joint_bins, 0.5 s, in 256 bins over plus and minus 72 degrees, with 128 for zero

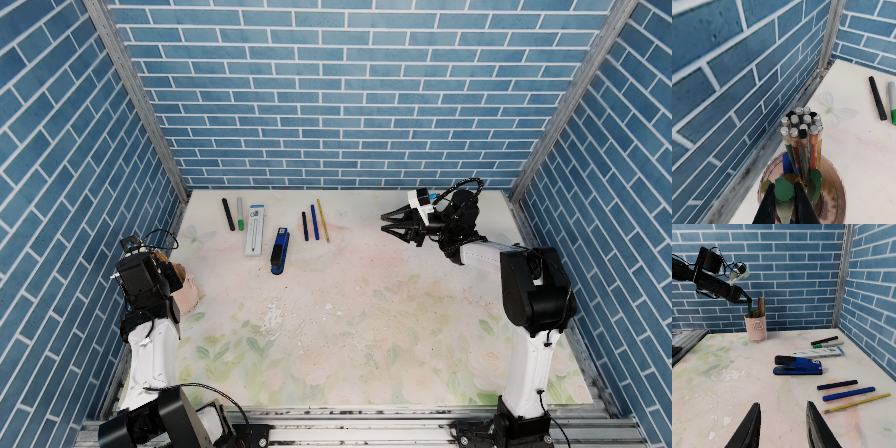R joints 9 120 75 46 -78 1, 446 -71 213, 6 100 0, 100 -6 0, 30. L joints 28 66 39 -3 -5 -2, 321 489 184, 73 47 -50, 53 -85 -1, 12. Camera -120 73 888, 64 -2 -77, -1 -100 1

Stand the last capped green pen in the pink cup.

128 128 128 128 128 128 85 128 135 113 147 128 128 0
